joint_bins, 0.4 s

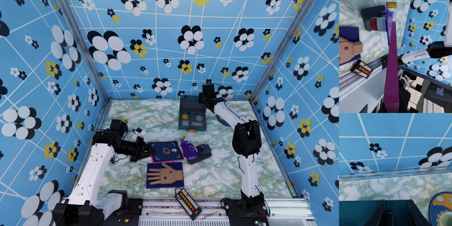R joints 18 130 113 -19 20 13, 618 -167 171, 83 -10 -55, -10 -99 2, 34. L joints -3 64 61 -75 63 -22, 174 144 252, 3 -89 -45, 19 -44 88, 9. Camera -119 67 883, 64 0 -77, 1 -100 0

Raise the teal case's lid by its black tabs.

127 128 129 127 128 128 95 66 116 100 227 93 31 0
